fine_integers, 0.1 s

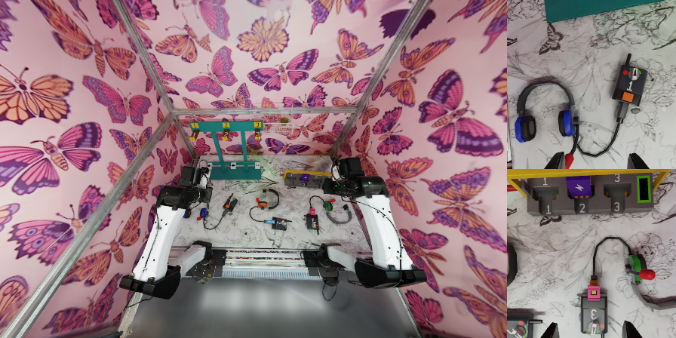R 255 -302 281, 49 -3 -87, -13 -99 -4, 42. L 229 285 274, 52 1 -85, -13 -99 -9, 42. Camera -107 35 872, 63 3 -78, 2 -100 -2
25519,-30244,28138,-30224,2146,-7996,4224,22919,28458,27382,-29663,2338,-8297,4199

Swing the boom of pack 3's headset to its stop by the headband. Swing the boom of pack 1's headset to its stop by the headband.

25373,-32022,25284,-29722,4220,-6281,4205,21648,29695,24684,-28208,5721,-7471,4188
